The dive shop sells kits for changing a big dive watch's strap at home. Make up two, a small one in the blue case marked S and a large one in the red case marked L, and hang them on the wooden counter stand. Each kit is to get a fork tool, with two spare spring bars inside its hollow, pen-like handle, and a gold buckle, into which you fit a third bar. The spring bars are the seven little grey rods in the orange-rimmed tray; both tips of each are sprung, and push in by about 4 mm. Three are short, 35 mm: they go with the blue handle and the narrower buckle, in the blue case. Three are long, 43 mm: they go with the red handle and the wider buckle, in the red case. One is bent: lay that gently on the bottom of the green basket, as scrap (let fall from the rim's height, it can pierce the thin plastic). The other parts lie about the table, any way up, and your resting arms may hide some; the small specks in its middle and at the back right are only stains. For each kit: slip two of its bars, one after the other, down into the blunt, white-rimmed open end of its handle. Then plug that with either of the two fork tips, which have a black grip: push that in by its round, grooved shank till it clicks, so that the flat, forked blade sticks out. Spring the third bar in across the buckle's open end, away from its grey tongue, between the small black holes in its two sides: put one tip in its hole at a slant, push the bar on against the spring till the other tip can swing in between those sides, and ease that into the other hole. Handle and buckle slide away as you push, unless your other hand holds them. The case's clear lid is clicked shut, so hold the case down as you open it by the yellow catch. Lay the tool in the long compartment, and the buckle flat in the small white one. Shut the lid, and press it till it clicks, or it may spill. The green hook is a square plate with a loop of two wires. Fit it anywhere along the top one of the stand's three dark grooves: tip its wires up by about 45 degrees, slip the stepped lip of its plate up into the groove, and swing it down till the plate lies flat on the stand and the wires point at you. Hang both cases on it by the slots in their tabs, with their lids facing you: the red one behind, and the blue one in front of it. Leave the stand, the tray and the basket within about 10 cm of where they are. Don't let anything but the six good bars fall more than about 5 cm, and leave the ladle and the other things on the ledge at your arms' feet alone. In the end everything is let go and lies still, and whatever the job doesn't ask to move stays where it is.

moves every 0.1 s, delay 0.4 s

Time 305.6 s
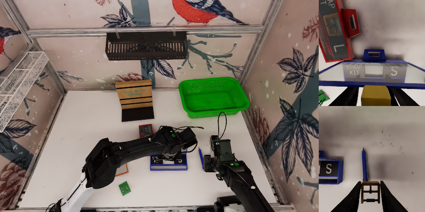C550 R555705335496587548600504501038 L508705343495597525600505503052

R492483505502500505490 L499498511
R492485505502500505490 L501483502502500498500
R492485505502500504490 L503469496503500496500
R492486505502499504490 L505455491504499494500
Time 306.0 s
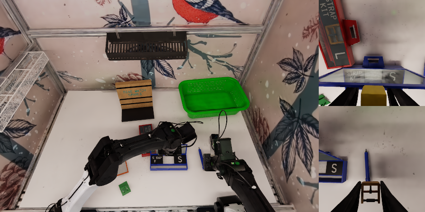C550 R554703336493587548600507501038 L508704348495596526600505503052

R493487505503499503490 L504455493504499494500
R491486505503499504490 L499448490504496493500
R489485505502499505490 L492444487503493493500
R487484505502499505490 L477448488501487493493
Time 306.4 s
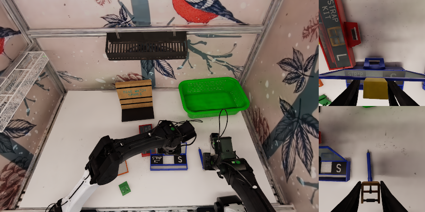C550 R553701336491587548600510501038 L508703348494597525600506503052

R486483506503499505490 L466453490500481493493
R488486505502499505490 L468465492499483495494
R487486504502499505490 L464475492497481495491
R485485505502499505490 L460483495496478495491
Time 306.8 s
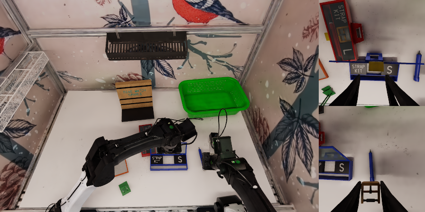C550 R551700336488587548599512502038 L506693345495597526600503508051

R486485505502499505490 L466487495496482496494
R477485505502500506490 L467484496497480493492
R469485505502500507490 L465485495497478492492
R473486505502500506490 L471488494497482493495
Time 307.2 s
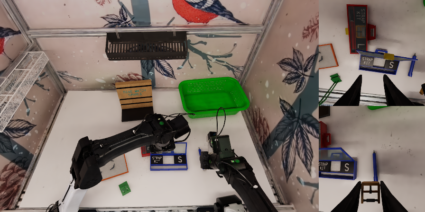C550 R548699336485587548599515504038 L496687342493597523597501525040

R471487509503503504490 L474489498498483493491
R467489512505504502490 L478492498499484493491
R456490514506503501490 L473496496497483494494
R468488516507506502490 L479494497498486494500
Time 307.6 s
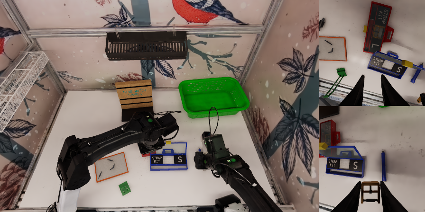C550 R539698334478587544598520508038 L484685342490598518590501543034

R470490521508509499490 L479494499499486493492
R467492523509510497490 L478497498499485493492
R458493525509508495490 L472500497498483493495
R469492523509508497490 L480497499499487494500
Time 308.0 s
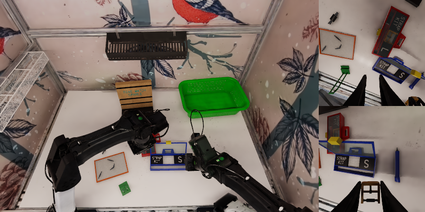C550 R528700333478589541598519511038 L477686342490598514583501556027

R472493526510510494490 L479500499499485493500
R472497528510510490490 L475504499499483493500
R471499527509509489490 L473505497498483493500
R482504521508507494490 L470507499498481493500
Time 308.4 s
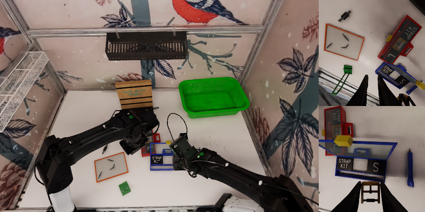C550 R518703335486590542599511509038 L468687342490599511574500568021

R494507516508507498490 L471509500498480492500
R498505512507505500490 L475509498498483493500
R499504508505504499490 L473511499498482493500
R501501505504503499490 L473512499499481492500
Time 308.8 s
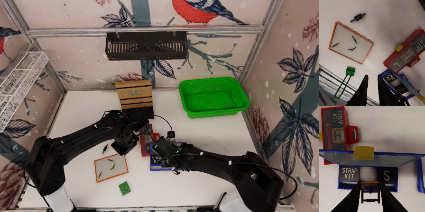C550 R509706341498589545600500504038 L459691342491599507562501578021

R502498505504502499490 L476511498499483493500
R502498504504502499490 L478511498499483493500
R502498503504502499490 L484510499500486493500
R503498503503502498490 L484510498500487494500
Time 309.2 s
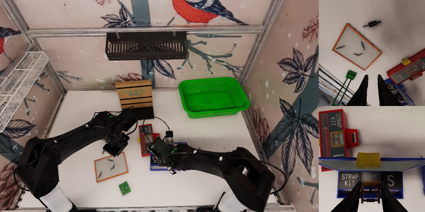C550 R509708342499588548600501501038 L449696342492600501546502589021

R502498503503501499490 L486508499500488494500
R501499502 L492504499501491495500
L497504499501494495500
L500504498502497496500
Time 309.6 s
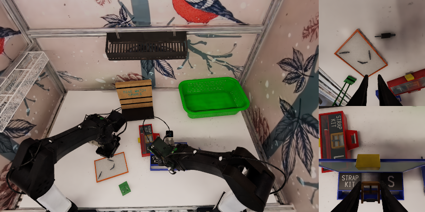C550 R509708343499587549600501500038 L440702342495600498531504595021

L501505498501498496500
L500505498501498496500
L500506498501498497500
L500507497501498497500
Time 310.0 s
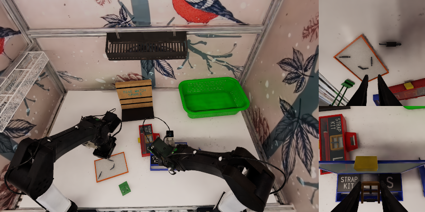C550 R509708344500586551600500500038 L438704342496600497526503597021

L500506497
L501503497
L501501498
L501500497
